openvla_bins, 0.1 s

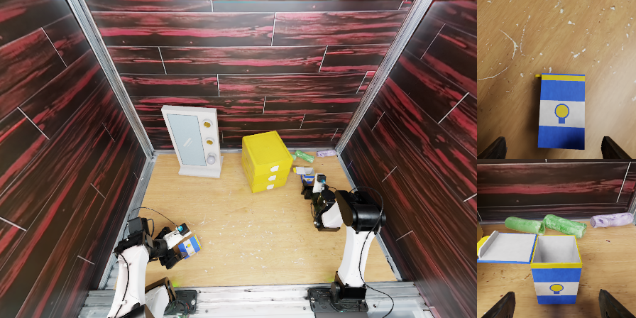R 370 116 986, 3 -63 78, 100 3 -1, 68. L -230 339 762, 43 30 85, 57 64 -51, 80. Camera 882, 1 -66 -75

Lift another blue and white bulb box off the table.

128 128 128 128 128 128 200 128 128 128 128 128 128 234
